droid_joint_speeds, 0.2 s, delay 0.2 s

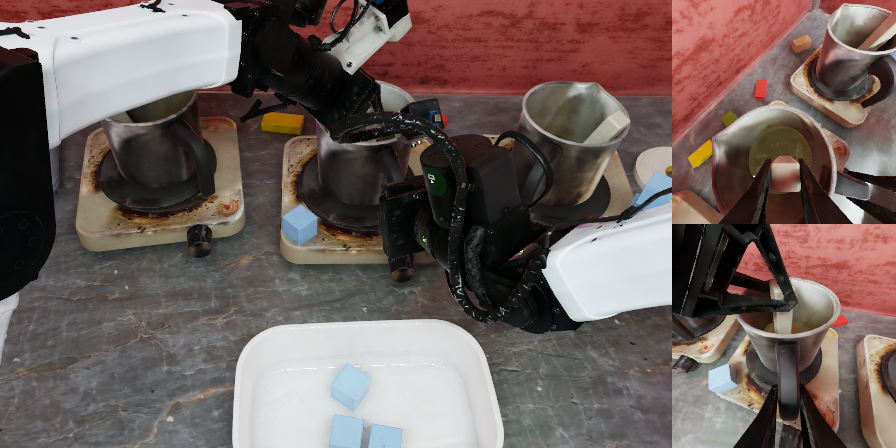R joints 40 101 46 29 18 10, 395 -50 121, 86 30 -42, 33 -95 0, 17. L joints -29 120 103 -27 15 17, 477 -15 172, 47 -56 -69, -79 -61 -4, 23. Camera -85 29 599, 67 -2 -74, 0 -100 2

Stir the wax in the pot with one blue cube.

[0.00, 0.00, 0.00, 0.00, 0.00, 0.00, 1.00, 0.09, 0.34, 0.56, -0.26, 0.07, 0.10, 1.00]
